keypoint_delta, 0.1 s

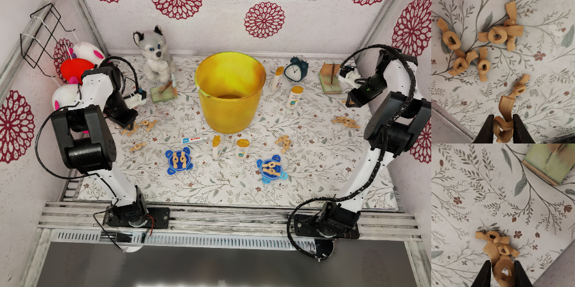R 501 775 603, -10 97 21, 84 -3 55, 22. L -320 773 504, -1 100 0, 84 0 -55, 19. Camera 873, -1 87 49, 100 1 0

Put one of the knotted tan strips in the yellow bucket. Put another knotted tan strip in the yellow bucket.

R498498501508500506491501494 L501499501496500505508500497
